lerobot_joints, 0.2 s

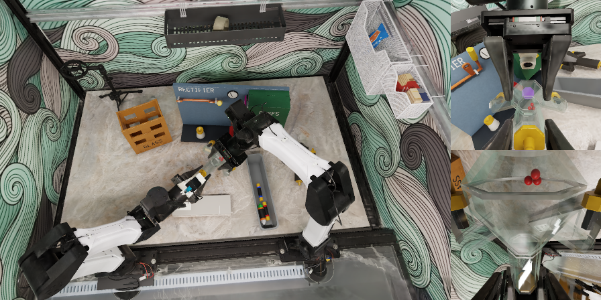R joints 32 100 86 -58 -37 83, 271 -15 185, -11 64 -76, -72 -57 -38, 43. L joints -51 71 16 50 -3 24, 236 28 181, 67 -74 -10, -70 -58 -40, 34. Camera -103 -26 992, 46 -2 -89, -7 -100 -1
{"right_j1.pos": 32.0, "right_j2.pos": 100.4, "right_j3.pos": 86.4, "right_j4.pos": -57.9, "right_j5.pos": -37.4, "right_j6.pos": 82.6, "right_grip.pos": 45, "left_j1.pos": -50.5, "left_j2.pos": 71.5, "left_j3.pos": 15.5, "left_j4.pos": 50.0, "left_j5.pos": -2.9, "left_j6.pos": 23.9, "left_grip.pos": 36}

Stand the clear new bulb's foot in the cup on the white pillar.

{"right_j1.pos": 33.4, "right_j2.pos": 100.1, "right_j3.pos": 84.3, "right_j4.pos": -54.1, "right_j5.pos": -35.1, "right_j6.pos": 84.1, "right_grip.pos": 45, "left_j1.pos": -50.5, "left_j2.pos": 71.5, "left_j3.pos": 15.7, "left_j4.pos": 49.8, "left_j5.pos": -3.1, "left_j6.pos": 23.9, "left_grip.pos": 25}
